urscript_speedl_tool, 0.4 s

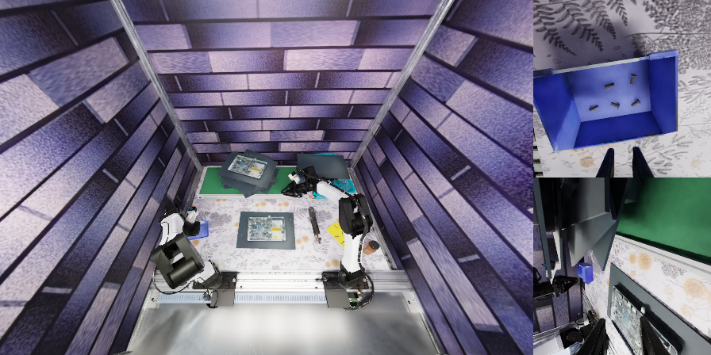R 89 787 517, -85 53 8, 53 84 11, 29. L -389 844 306, 5 99 13, 100 -5 5, 16. Camera 920, -1 78 63, 100 2 0

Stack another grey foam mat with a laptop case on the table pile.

speedl(in_tool([0.095, -0.055, -0.009, 0.57, 0.21, 0.25]), a=5) # right
rq_move(174) # right
speedl(in_tool([0.000, 0.001, 0.000, 0.00, 0.00, 0.01]), a=5) # left
rq_move(209) # left
